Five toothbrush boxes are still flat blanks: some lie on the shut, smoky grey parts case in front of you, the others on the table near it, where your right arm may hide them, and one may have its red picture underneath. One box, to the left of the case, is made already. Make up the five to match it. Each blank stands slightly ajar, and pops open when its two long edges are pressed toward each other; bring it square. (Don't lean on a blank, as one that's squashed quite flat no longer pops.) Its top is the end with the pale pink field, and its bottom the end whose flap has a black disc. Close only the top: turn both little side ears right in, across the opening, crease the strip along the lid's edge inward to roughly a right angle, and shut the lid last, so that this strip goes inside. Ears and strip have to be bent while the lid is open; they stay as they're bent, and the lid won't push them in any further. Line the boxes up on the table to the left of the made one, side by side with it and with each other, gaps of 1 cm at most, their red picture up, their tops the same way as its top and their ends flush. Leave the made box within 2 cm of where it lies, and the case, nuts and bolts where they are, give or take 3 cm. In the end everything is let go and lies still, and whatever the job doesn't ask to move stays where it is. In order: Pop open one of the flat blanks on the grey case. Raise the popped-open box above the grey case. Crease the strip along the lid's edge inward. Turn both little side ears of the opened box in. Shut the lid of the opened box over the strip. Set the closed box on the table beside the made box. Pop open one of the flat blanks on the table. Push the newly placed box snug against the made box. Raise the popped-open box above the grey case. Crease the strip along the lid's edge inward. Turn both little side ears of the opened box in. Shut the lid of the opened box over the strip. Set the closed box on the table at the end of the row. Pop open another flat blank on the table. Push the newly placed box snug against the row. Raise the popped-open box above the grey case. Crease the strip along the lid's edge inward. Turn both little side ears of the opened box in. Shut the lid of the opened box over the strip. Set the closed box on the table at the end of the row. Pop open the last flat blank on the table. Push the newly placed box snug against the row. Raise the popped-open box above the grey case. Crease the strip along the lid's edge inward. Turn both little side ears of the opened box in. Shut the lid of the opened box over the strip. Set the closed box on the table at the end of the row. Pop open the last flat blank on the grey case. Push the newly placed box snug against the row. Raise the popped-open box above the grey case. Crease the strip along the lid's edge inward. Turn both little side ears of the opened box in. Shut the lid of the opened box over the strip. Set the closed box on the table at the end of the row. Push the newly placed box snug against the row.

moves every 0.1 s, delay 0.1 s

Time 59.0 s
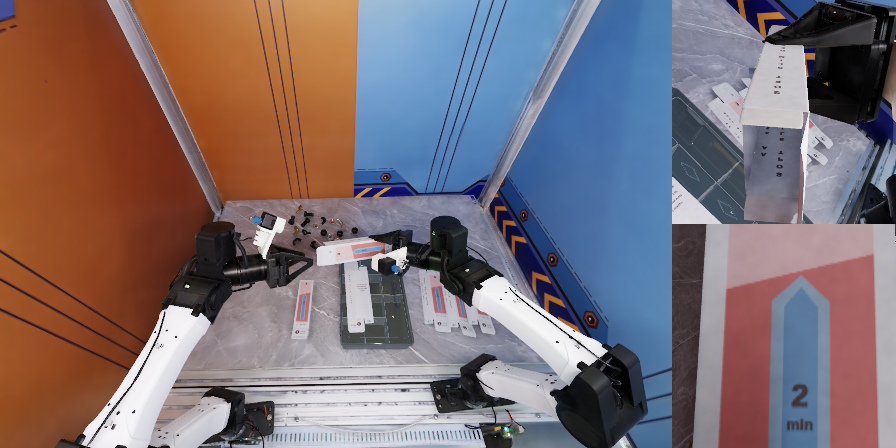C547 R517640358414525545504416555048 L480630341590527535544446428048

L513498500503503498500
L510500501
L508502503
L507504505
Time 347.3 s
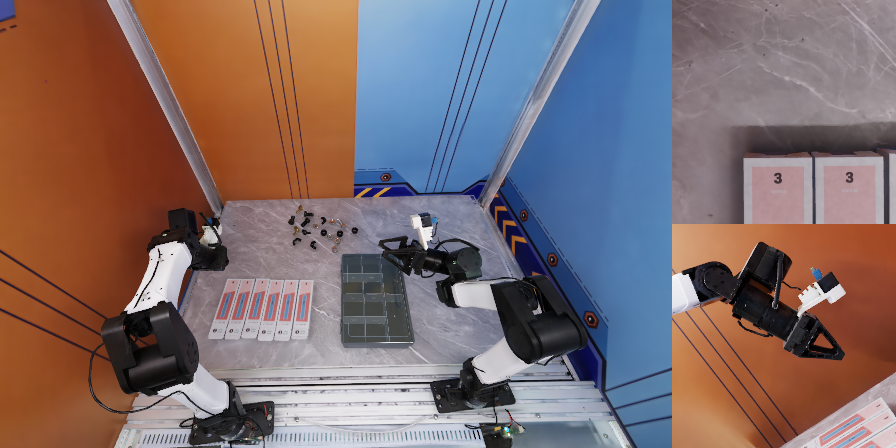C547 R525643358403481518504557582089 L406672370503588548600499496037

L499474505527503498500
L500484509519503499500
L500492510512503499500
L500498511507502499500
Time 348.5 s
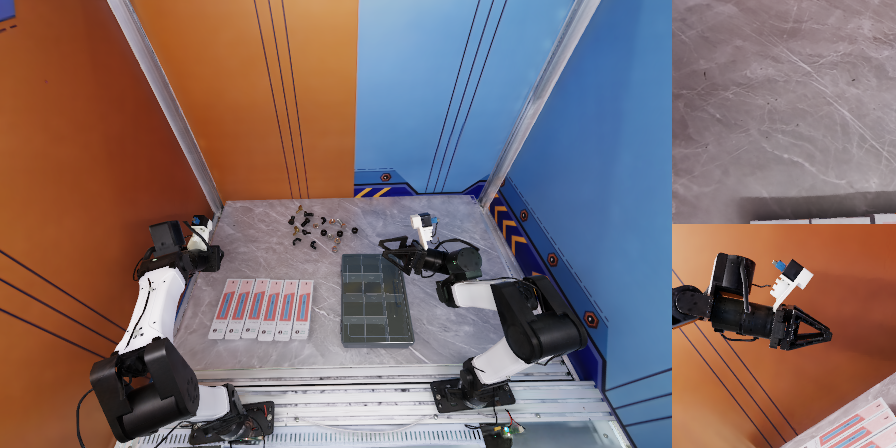C547 R525643358403481518504557582089 L406664371506570571600498493037

L500505499
L500504499
L500502499
hold
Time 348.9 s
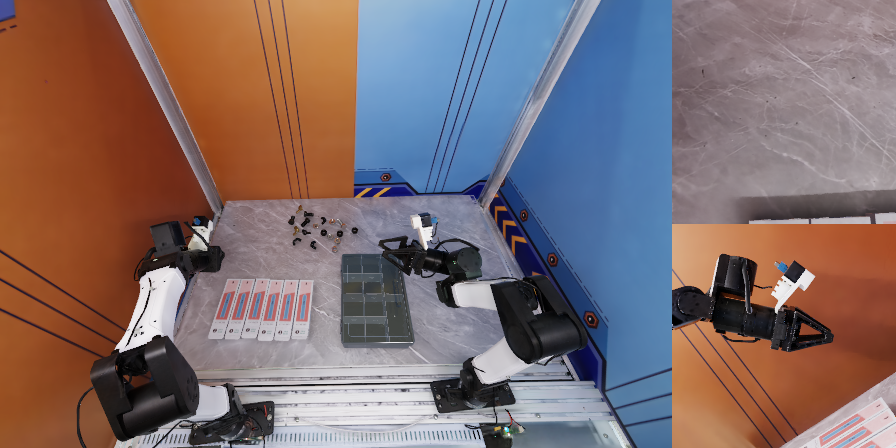C547 R525643358403481518504557582089 L406665371506571570600498493037

hold
hold
hold
hold
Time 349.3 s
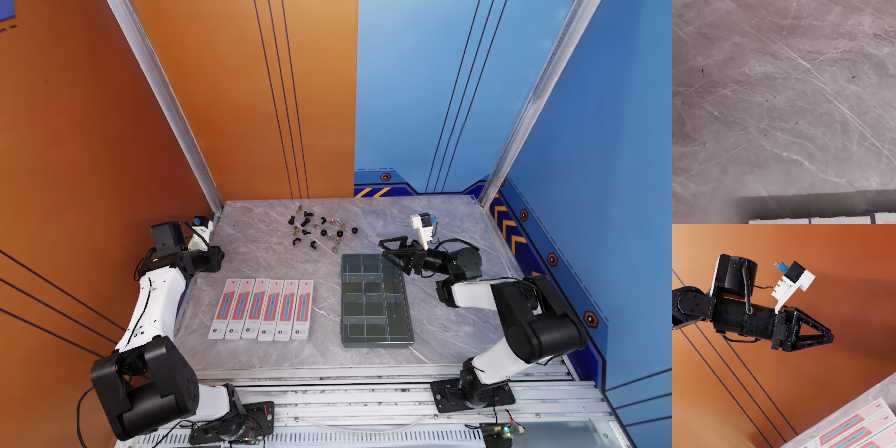C547 R525643358403481518504557582089 L406665371506571570600498493037

hold
hold
hold
hold
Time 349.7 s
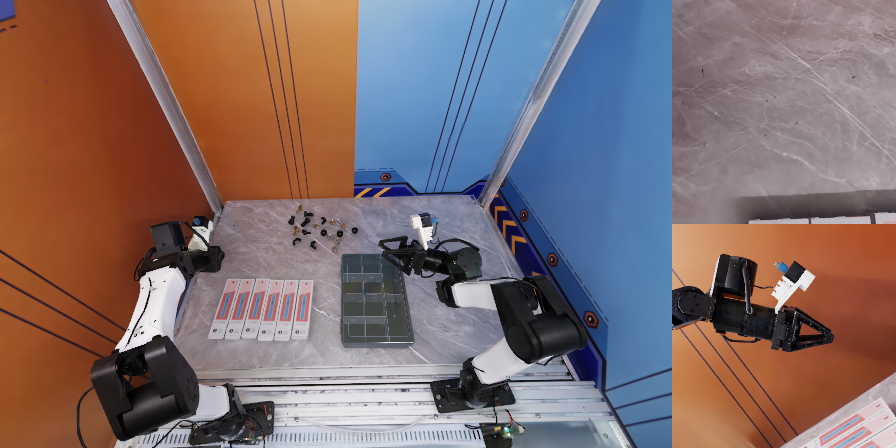C547 R525643358403481518504557582089 L406665371506571570600498493037

hold
hold
hold
hold
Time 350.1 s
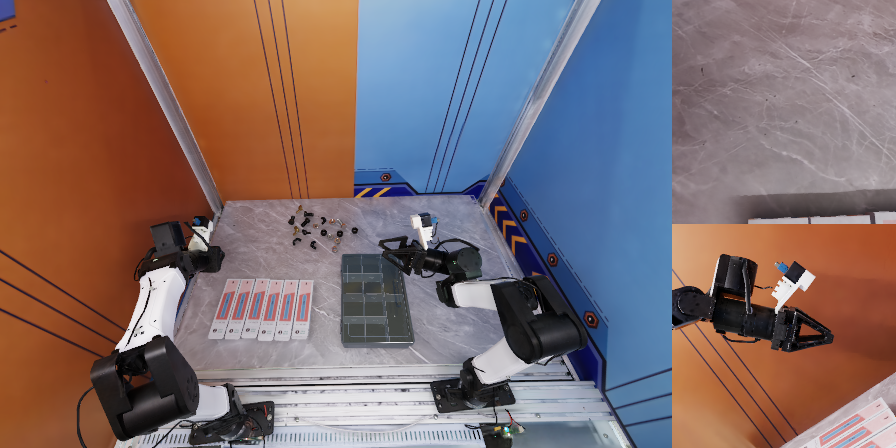C547 R525643358403481518504557582089 L406665371506571570600498493037

done
